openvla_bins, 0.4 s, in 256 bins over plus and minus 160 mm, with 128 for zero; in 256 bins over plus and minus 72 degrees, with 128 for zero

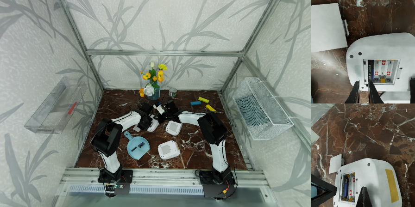R -6 110 970, -75 19 63, 55 -34 76, 0. L -58 167 942, 17 41 89, 55 -80 26, 14. Camera 892, 0 -62 -78

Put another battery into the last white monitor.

128 128 128 128 128 128 0 118 149 103 128 149 177 40
